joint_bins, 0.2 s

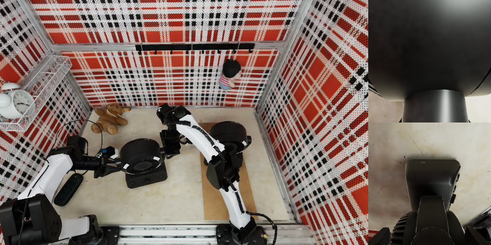R joints 39 125 126 -83 -17 113, 319 10 177, -8 31 -95, -96 -28 -1, 75. L joints 12 76 53 -61 50 84, 251 224 163, 22 -74 -64, -96 -27 -1, 35. Camera -109 -80 902, 63 1 -77, 0 -100 -1

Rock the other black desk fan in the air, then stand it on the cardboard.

128 127 125 130 127 128 200 128 128 128 128 128 128 0
